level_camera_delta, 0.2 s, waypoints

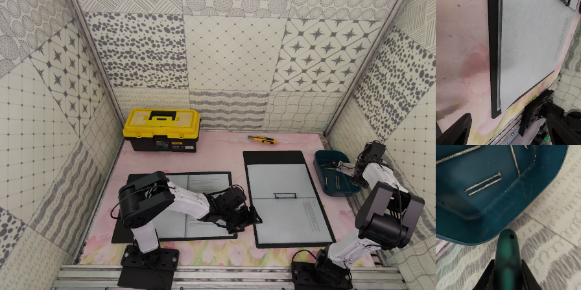R 622 760 514, 48 80 37, 40 -57 71, 26. L 152 842 337, 72 70 -1, 70 -71 8, 85. Camera 902, 2 75 67, 100 -3 0

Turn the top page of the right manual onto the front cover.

R508494490497503496474 L514463487505494482501
